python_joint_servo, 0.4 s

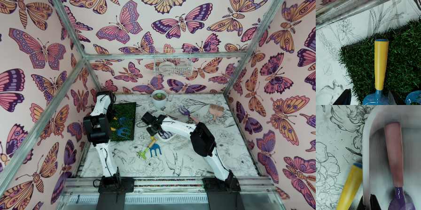R joints 54 130 107 -47 15 13, 340 91 62, 38 12 -92, 59 -80 14, 3. L joints 9 123 109 -85 -18 -63, 366 415 117, -20 28 -94, 92 -28 -28, 43. Camera -121 56 905, 63 1 -77, -1 -100 -1
right.servo_j([0.946, 2.274, 1.860, -0.815, 0.256, 0.228])
right.gripper.move(0.003)
left.servo_j([0.157, 2.147, 1.899, -1.479, -0.313, -1.102])
left.gripper.move(0.043)

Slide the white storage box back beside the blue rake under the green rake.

right.servo_j([0.946, 2.293, 1.876, -0.816, 0.280, 0.233])
right.gripper.move(0.000)
